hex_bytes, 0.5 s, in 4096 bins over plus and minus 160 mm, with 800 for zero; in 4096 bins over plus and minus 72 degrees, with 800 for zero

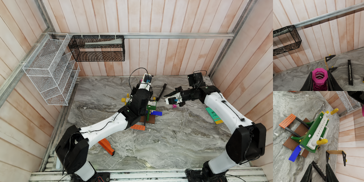R 172 664 486, -78 58 24, -25 -64 73, 24. L 33 575 525, 8 9 99, 96 25 -10, 24. Camera 887, 0 78 63, 100 0 0

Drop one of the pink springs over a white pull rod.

64983688E80E900A5BBDF4C9B276F97627D9789FFF
